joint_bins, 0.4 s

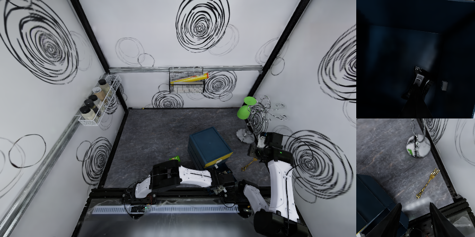R joints -23 48 54 -65 0 0, 189 -381 202, 46 -19 -87, -38 -92 0, 55. L joints -86 122 85 -34 -10 -23, 67 -167 32, 20 -32 -92, -87 -50 -2, 0. Camera -129 73 893, 65 -1 -76, -1 -100 0

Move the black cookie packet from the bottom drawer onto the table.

128 128 128 128 128 128 152 133 122 118 136 145 152 0
